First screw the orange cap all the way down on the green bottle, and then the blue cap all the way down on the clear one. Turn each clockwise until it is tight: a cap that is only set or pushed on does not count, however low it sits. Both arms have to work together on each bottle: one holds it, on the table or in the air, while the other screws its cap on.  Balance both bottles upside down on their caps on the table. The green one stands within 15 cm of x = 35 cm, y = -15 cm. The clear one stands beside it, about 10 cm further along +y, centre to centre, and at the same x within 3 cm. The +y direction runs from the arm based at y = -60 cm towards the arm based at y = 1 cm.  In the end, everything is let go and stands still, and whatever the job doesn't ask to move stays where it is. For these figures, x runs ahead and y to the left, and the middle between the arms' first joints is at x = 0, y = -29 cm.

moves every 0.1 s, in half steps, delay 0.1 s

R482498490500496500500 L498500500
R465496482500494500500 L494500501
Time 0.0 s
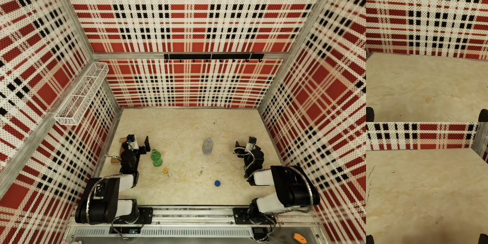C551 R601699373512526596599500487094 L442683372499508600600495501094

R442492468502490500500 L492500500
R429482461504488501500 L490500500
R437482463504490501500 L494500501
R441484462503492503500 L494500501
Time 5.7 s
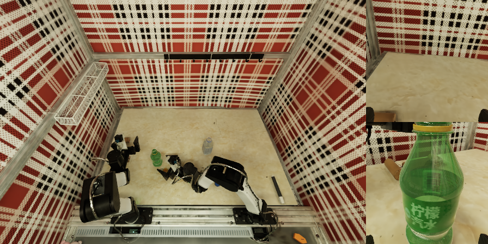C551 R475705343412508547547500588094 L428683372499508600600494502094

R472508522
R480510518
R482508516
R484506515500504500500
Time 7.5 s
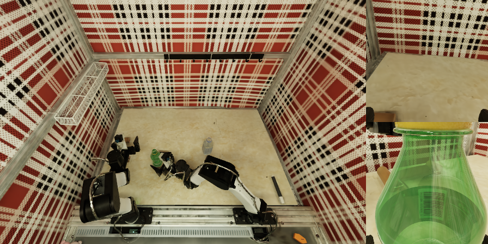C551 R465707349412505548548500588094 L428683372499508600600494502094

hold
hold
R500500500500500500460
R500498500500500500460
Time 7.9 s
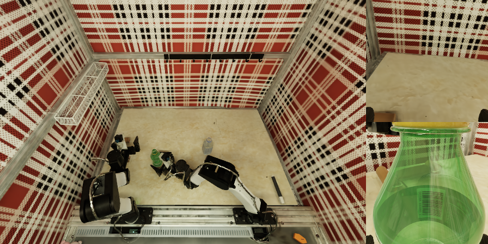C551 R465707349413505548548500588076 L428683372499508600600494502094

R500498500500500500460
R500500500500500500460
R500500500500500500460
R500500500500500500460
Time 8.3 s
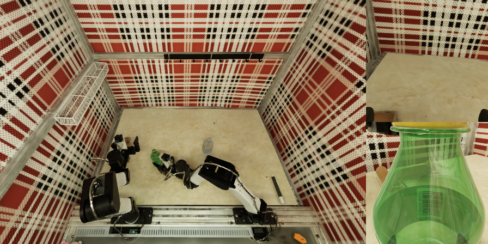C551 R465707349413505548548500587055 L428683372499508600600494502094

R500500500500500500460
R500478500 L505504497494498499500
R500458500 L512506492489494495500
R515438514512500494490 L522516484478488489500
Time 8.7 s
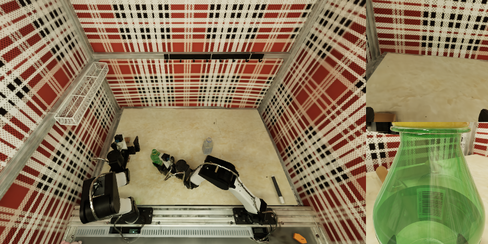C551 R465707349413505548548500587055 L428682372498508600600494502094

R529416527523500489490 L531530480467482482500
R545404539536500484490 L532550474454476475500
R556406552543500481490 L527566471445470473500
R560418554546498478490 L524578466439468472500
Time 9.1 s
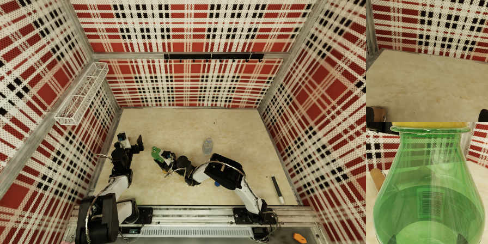C551 R470697355414505551550485586055 L436678370494516599599487508094

R559430548547494474490 L521586460436466473500
R539450525535492479490 L506582462447470482500
R538446521535492481490 L507578459449470482500
R540440523537492480490 L512570458451470483500
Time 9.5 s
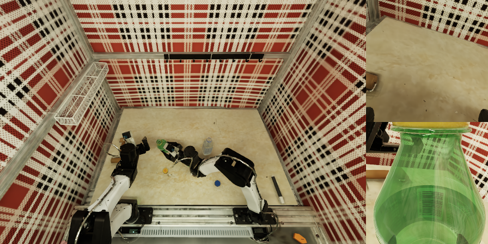C551 R478691364415506553547464580055 L441684366487538592595479522094

R537444519532492485490 L514552464460476487500
R543432528534494485490 L519548461460476487500
R548428533536494484490 L518556455456472486495
R541438526532494485490 L517554459459476489495
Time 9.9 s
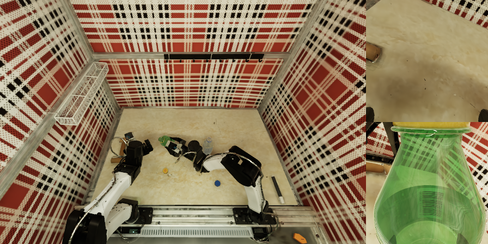C551 R483686368415506552543450575055 L445686364484550585591475531094

R545430529535494483490 L520554455458474488494
R544424530539492482490 L522558450456472488500
R537430525534492485490 L521552453459476491500
R542418532538492484490 L524552448457474490495
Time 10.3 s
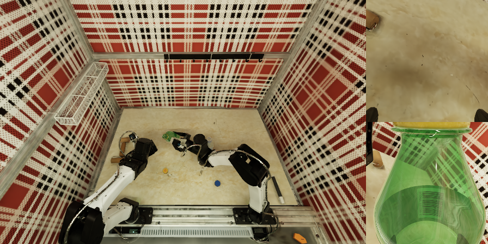C551 R490681374416508553536435567055 L452690360484564575586472542087

R542412534541492483490 L525554442455472490500
R532420524536492488490 L520546449461478493500
R539416527540492486490 L519548445459476493500
R541416528543492483490 L522548439453472489500
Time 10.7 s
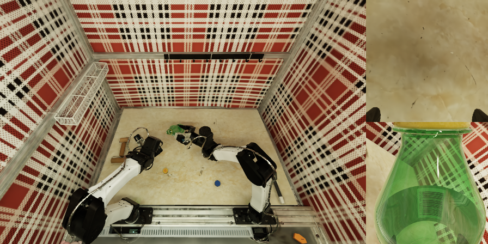C551 R497674382416507554528421555055 L459694356483577562579473555083

R546412531546492480490 L537552435448472486500
R549406536548494478490 L542552432444472483500
R540412523543492481490 L539554425444472485495
R530426513536492486490 L538552422442472485495
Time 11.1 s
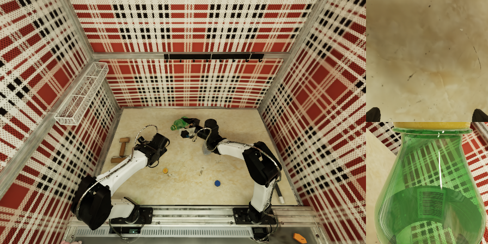C551 R504667389416507554520411541055 L466697353486587547570475567082

R517446498525492491490 L536550422442472485500
R510456492517492496490 L531544425443474487500
R505456489512492501490 L519538433453478491500
R505452489510494502490 L514532436456482494500
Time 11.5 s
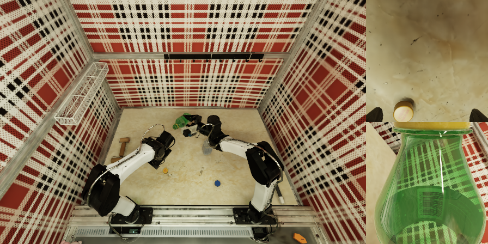C551 R506665390416507553513406533055 L474702348493596528559482579079

R506452491509496504490 L510530439460486497500
R508450494509496504490 L508528444461488499500
R508452494509498506490 L506526446465490500500
R505464497505498505490 L501524449469492503500
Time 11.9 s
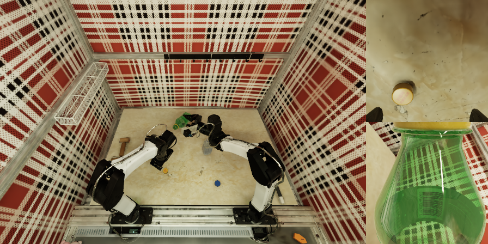C551 R506662390415506552512406531055 L478704345498599517552486584079

R501486496 L499522449470494504500
L500522453470494504500
R500508502 L500522453469494503500
R500508502 L496520454472496506500
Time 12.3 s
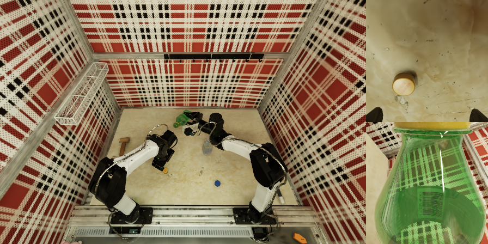C551 R506658389414503551513405528055 L481705343503599510549490587079

R500508502 L491518457475496509500
R500508502 L487516458479498512500
R500508502 L484516460479500512500
R500508502 L484516462481500512500
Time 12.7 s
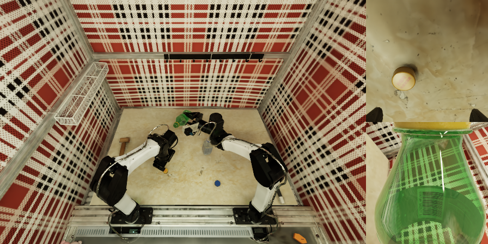C551 R506658389414503551514405529055 L482705342504600508548491588079

R500508502 L482516463481500512500
R500508502 L483514465483500511500
R500508502 L485508474486500509500
R500508502 L490504481490500506500
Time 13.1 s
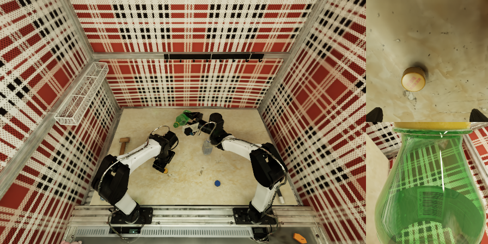C551 R506658389414503551514405529055 L481707339501600503548497588079

R500508502 L494504488495500503500
R500508502 L497500495
R500508502
R500508502
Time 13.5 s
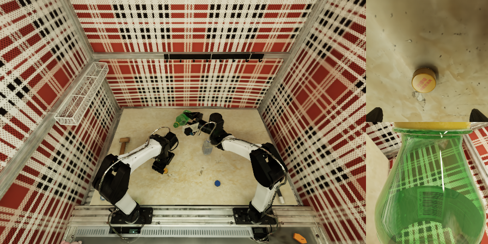C551 R506658389414503551514405529055 L480707337499600499548501588079

R500506502
R500508502
R500506502
R500506500
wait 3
L501514496
L503528495
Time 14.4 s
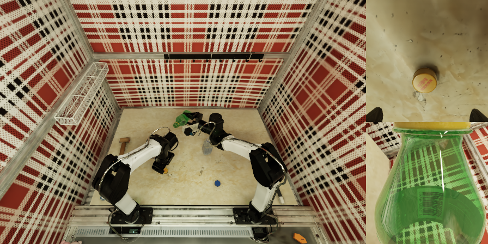C551 R506659389414504551514405530055 L480707337499600499548501588079

L506540493
L509540498
L512536503
L509528506
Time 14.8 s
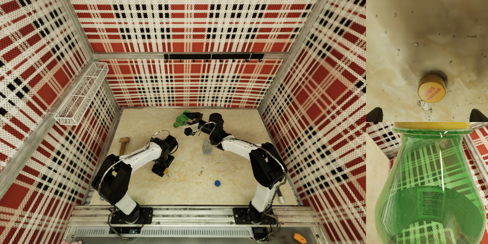C551 R506659389414504551514405530055 L480713335499600499548501588079

L507528506
L505530503
L504532501
L504530501
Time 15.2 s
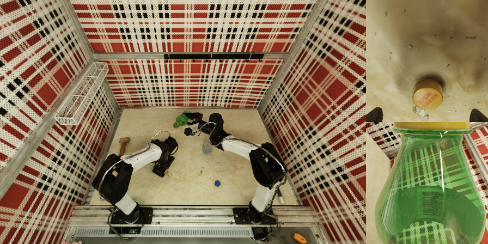C551 R506659389414504551514406530055 L480715336500600501548500588079

L504530501
L504530501
L504526501
L504518501
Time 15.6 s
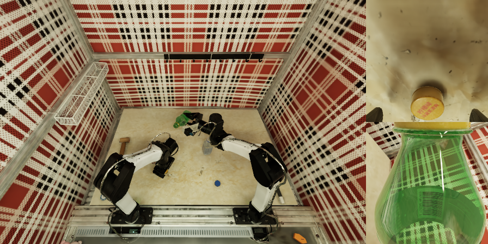C551 R506659389414504551513406530055 L480718336500600501548499588079

L504514501
L502512498
L502512498
L502512498
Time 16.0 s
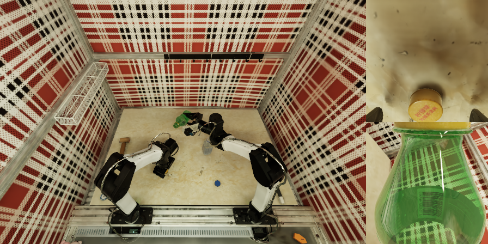C551 R506659389414504551513406530055 L480718336500600501548499588079

L500510498
L500506500
hold
hold
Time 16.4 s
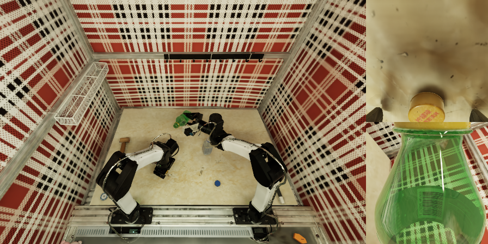C551 R506659389414504551513406530055 L481720336499600500548501588079

hold
L500500500498500500460
L500500500498500500460
L500500500498500500460
L500498500500500500461
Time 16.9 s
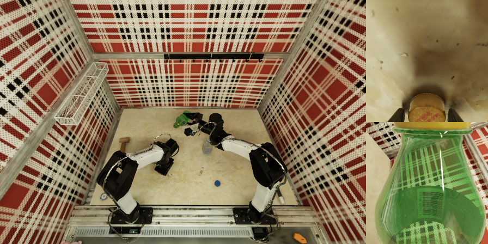C551 R506659389414504551513406530055 L481720336499600499548501588030

L500498502500500500470
L500498502500500500472
L500498502500500500472
L502496502500500500472
L502476502
L502456502
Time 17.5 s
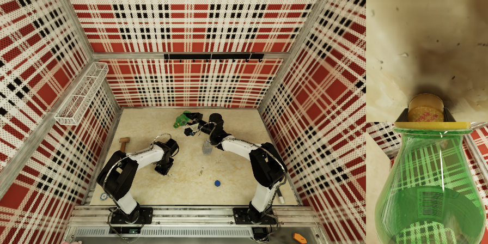C551 R506659389414504551513406530055 L481720336499600499548502588029

L500440502510498490490
L496430499522496482490
L493418494532492474490
L489416493535490471490
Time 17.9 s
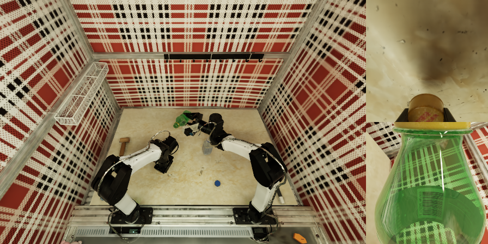C551 R506659389414504551513406530055 L481709336506600508547490588029

L491416496536490469490
L494416501538490468490
L498444502526492477490
L498442502526492475490
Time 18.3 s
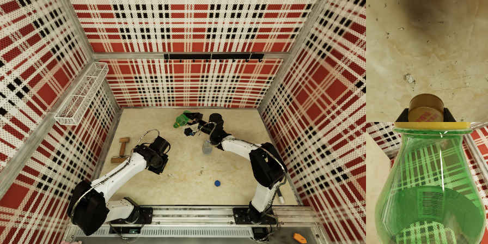C551 R506659389414504551513406530055 L480697335518595524541470586029

L497438503528492474490
L497446503526492477490
R494498490 L501432504530492474490
R489498483 L501426506533492473490
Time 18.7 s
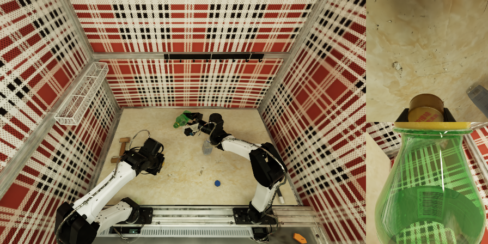C551 R506659389414504551513406530055 L478688334527589537534456583029

R491498484 L500442508528492478490
R481490467 L500430508532492474490
R474482453 L502424511533492473490
R477476458506500501490 L502438511528494476490
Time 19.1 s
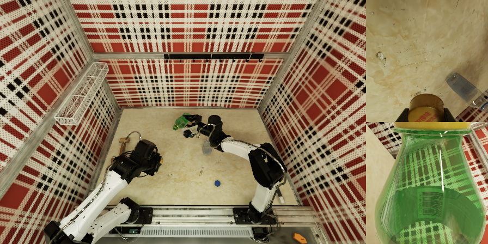C551 R504663386414507551511406533055 L478677334535579550524441577029

R474468453507502504490 L501426513533492473490
R475466449509504504490 L503416513538492470490
R481472459507504504490 L503430513532494474490
R476472454507502504490 L503422513535494473490
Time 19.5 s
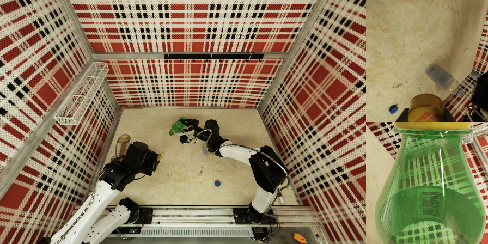C551 R499663377414507550510406532055 L477667333542567562514428568029

R478470460507504504490 L503426513535494473490
R482472461505506503490 L505430515532494474490
R480470461505504503490 L503432513532494474490
R485472466505504505490 L503436515530494476490
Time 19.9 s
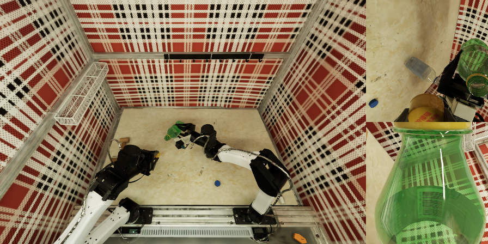C551 R495663372414507550510406531055 L476660333545556569506421561029

R490474473505504503490 L503442513530494478490
R493478478505504503490 L503444513527494479490
R494474480505504505490 L503448513525496481490
R496474483505504505490 L501450513524496483490
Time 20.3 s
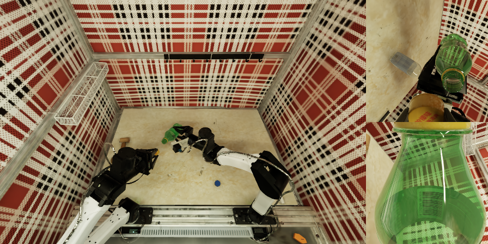C551 R493663367414508551510405531055 L476654333548546575498416554029

R494472482505502505490 L501452513524496485490
R494470482505502505490 L502454511524496485490
R494470480505502505490 L502454511524496485490
R497470485505502505490 L500460510521496488490
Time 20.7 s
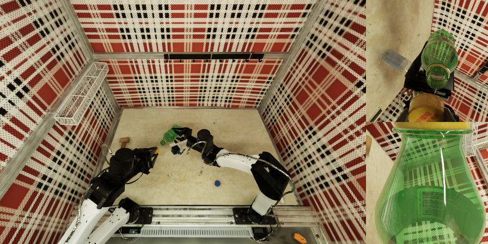C551 R491663366414508551510405531055 L476652334549542577495414550029

R500472490505502505490 L500464510519496490490
R503474495505502505490 L500468510516496491490
R503474495505502505490 L500468508516498491490
R503474495505500505490 L502470509516498491490
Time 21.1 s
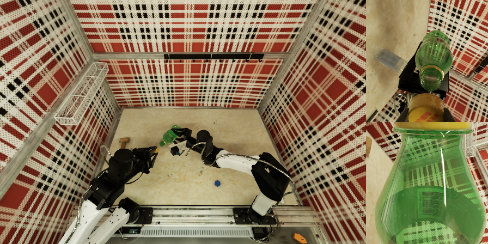C551 R491663365415508551510405531055 L476651334549540578493413549029

R501472494505500505490 L502470509516498491490
R501474494505500505490 L503472507514498493490
R499482496 L503478507512498494490
R498492498 L503484505507500495490
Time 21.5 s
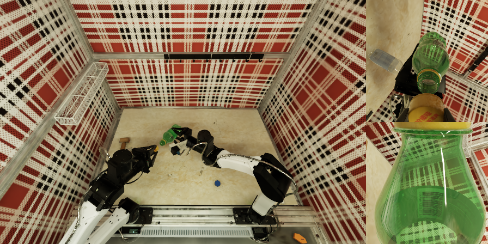C551 R491659364415504552512405528055 L476648335549534580490411544029

L502492502
hold
hold
hold
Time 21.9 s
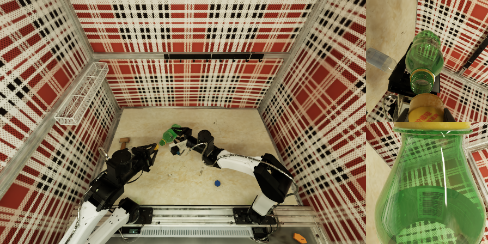C551 R491659364415504552513405528055 L476646335549532581489410542029

L500504500
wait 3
L505506503
L511508507
L516510510
L518508512
L517508516
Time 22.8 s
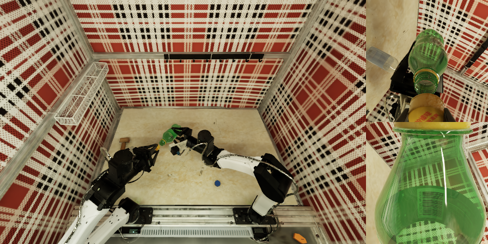C551 R491659364415504552513405528055 L478648335550533580489410543029

L513504517
L513502517
L511502515
L510502512
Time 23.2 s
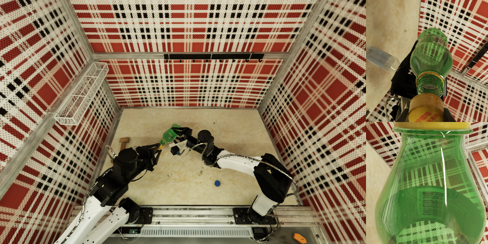C551 R491659364415504552513405528055 L480649337550533580490411543029

L506500510
L502498509
L501498506
L501498506
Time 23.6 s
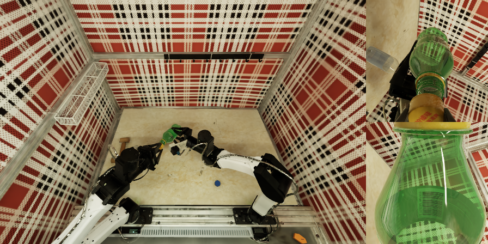C551 R491659364415504552513405528055 L481649338550532580489410543029

L501500504
L501500504
hold
hold
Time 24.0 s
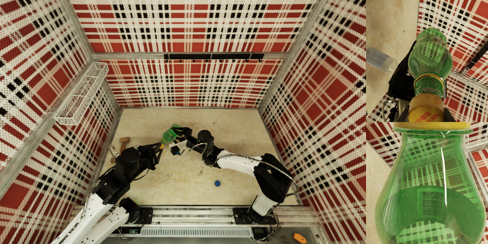C551 R491659364415504552513405528055 L481649338550532581489410543029

hold
hold
hold
L503500507
